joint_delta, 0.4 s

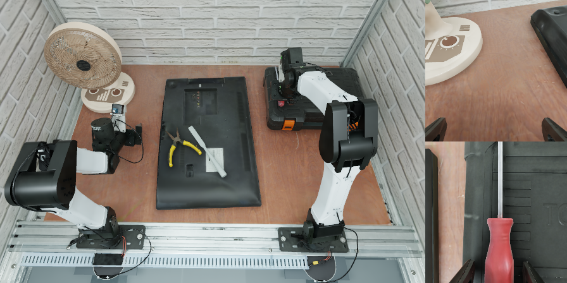R joints 8 114 90 -36 4 7, 493 -247 93, 49 0 -87, 0 -100 0, 43. L joints 3 90 22 40 4 8, 379 313 57, 88 -1 -48, -7 -99 -11, 89. Camera -136 -18 824, 50 2 -86, 2 -100 -1

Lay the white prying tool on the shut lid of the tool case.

R509460573383500501502
